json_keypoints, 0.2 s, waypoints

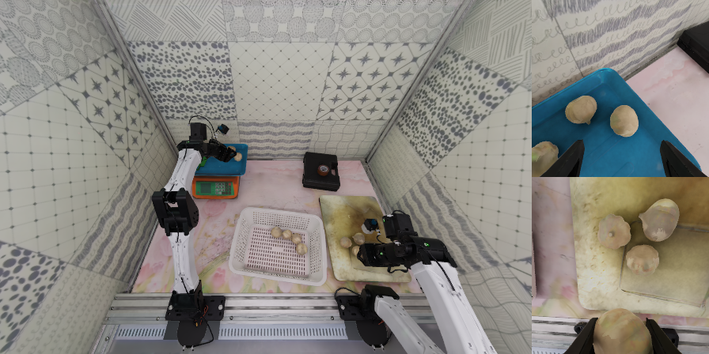R 137 -301 126, 20 8 -98, 1 -100 -8, 43. L 600 235 210, 62 -51 -60, -62 -78 2, 71. Camera -46 60 799, 63 0 -77, 0 -100 0
{"right": {"points": [113.1, -309.9, 243.4, 136.4, -269.0, 128.5, 136.9, -332.2, 123.6]}, "left": {"points": [526.4, 295.7, 282.6, 572.0, 199.2, 211.2, 628.9, 270.5, 209.5]}}

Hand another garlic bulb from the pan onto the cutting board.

{"right": {"points": [114.7, -309.9, 242.5, 137.9, -271.1, 127.6, 138.0, -329.0, 122.7]}, "left": {"points": [526.7, 295.1, 284.0, 571.7, 198.9, 212.2, 628.2, 269.2, 210.1]}}
